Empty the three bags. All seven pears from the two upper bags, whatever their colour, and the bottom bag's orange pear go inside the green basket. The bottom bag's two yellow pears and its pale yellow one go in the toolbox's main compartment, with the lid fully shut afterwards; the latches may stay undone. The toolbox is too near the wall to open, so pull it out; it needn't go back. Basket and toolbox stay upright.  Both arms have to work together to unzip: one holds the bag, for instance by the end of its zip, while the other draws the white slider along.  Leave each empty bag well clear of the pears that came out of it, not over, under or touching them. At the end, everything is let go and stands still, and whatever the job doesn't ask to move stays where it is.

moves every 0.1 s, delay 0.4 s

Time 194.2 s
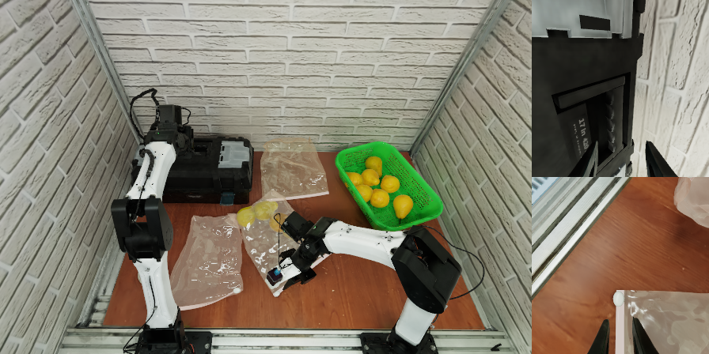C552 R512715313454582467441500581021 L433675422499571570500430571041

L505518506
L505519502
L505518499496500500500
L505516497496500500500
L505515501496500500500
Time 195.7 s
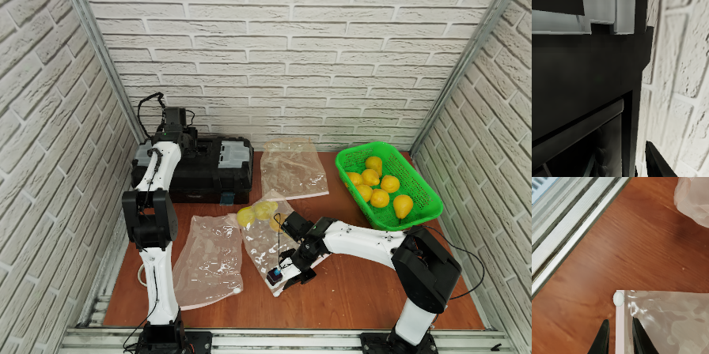C552 R512715313454582467441500581021 L433683431501570572501428570041

L504476498
L504482496502500500493
L504487494502500500493
L504489493503500500490
L504488492503500500493
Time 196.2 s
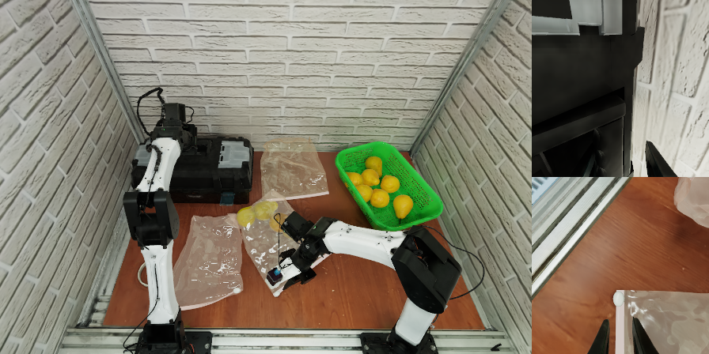C552 R512715313454582467441500581021 L433680431501572570501430572041

L504485491503500500481
L504479494504500500484
L504481492503500500490
L504482492502500500490
L504482492502500500490
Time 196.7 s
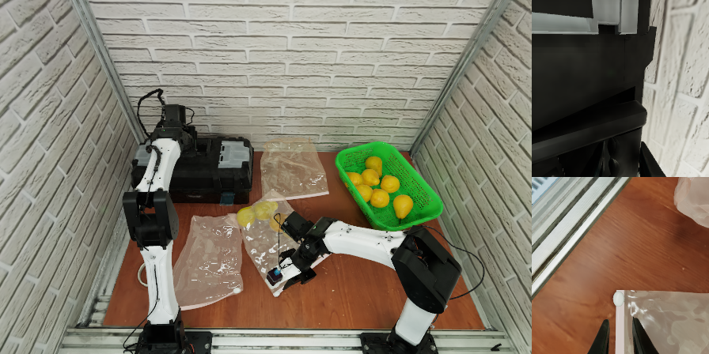C552 R512715313454582467441500581021 L433681429501573569501431573026

L504477496503500500490
L504473500504500500490
L504469504505500500490
L504464508506500500490
L504459516510500500490
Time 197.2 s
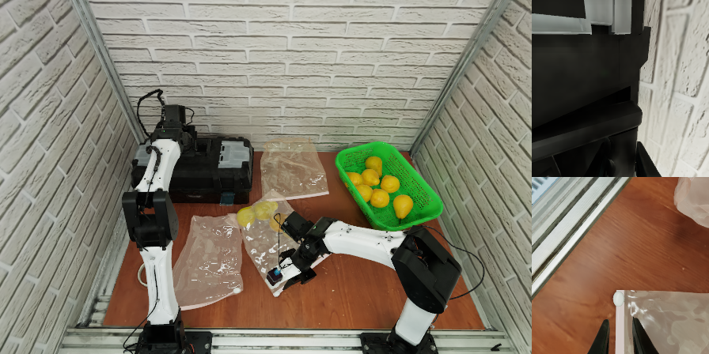C552 R512715313454582467441500581021 L433681430501572570501430572023

L503454523513500500490
L503453522515500500490
L503452522517500500490
L503452520517500500490
L503452520517500500490
